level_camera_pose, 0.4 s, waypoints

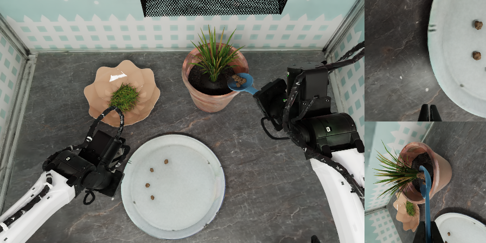R 184 616 338, -22 71 67, 54 66 -53, 4. L -210 818 177, 5 99 12, 93 0 -38, 0. Camera 916, -1 91 40, 100 1 0
R546654334478571567554566447004 L448704294505599512593500462000

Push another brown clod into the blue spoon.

R549652343483569570555566449000 L447704294505599512592500462000
